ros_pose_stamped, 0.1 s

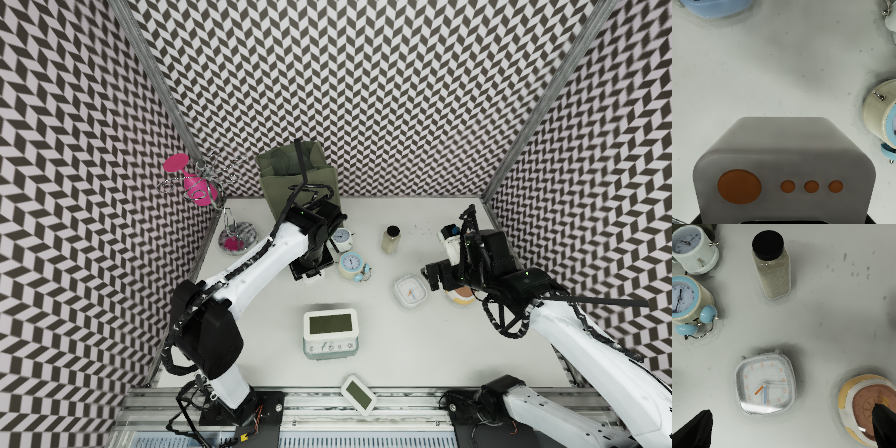R 293 -208 192, 60 20 -78, 30 -95 -1, 92. L 307 144 163, 17 11 -98, 46 -89 -3, 61. Camera -42 65 794, 63 1 -78, 0 -100 -1
right_pose: {position: {x: 0.2933, y: -0.2076, z: 0.1917}, orientation: {x: -0.931, y: -0.143, z: -0.330, w: 0.054}}
right_gripper: {position: 0.0917}
left_pose: {position: {x: 0.3068, y: 0.1439, z: 0.1634}, orientation: {x: -0.967, y: -0.232, z: -0.094, w: 0.036}}
left_gripper: {position: 0.0613}

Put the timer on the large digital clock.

right_pose: {position: {x: 0.2936, y: -0.2076, z: 0.1920}, orientation: {x: -0.931, y: -0.143, z: -0.331, w: 0.054}}
right_gripper: {position: 0.0928}
left_pose: {position: {x: 0.3075, y: 0.1395, z: 0.1743}, orientation: {x: -0.967, y: -0.233, z: -0.102, w: 0.023}}
left_gripper: {position: 0.0481}
